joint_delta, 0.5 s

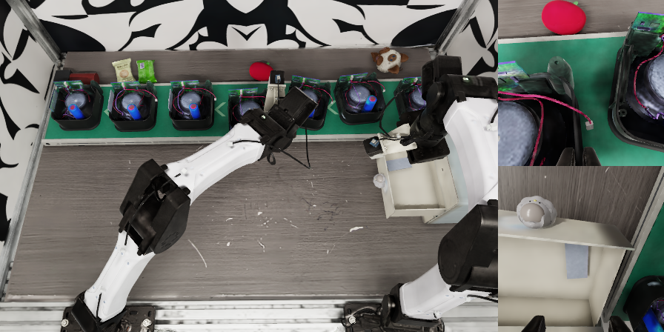R joints -6 98 87 -72 3 -107, 336 -355 160, 11 -7 -99, 98 17 9, 41. L joints -46 138 119 -37 -31 -34, 467 -63 97, 70 2 -72, -3 -100 -5, 5. Camera -17 -20 881, 41 2 -91, -1 -100 -2

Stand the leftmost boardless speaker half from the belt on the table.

R500500500500500500501 L454304301576516556495
